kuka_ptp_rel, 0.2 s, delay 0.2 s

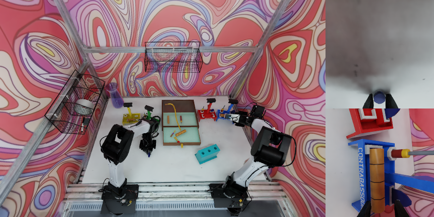R joints -27 104 67 -14 -30 -101, 444 -444 105, 73 19 -66, 69 -19 70, 28. L joints -29 109 67 -64 8 -25, 219 155 16, -32 0 -95, -2 -100 1, 13. Camera -122 58 885, 64 0 -77, -1 -100 -1

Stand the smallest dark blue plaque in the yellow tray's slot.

R: GRIP(27.9)
L: PTP_REL {A1 0.81, A2 -5.56, A3 -1.23, A4 2.98, A5 -3.55, A6 0.07}
L: GRIP(8.2)
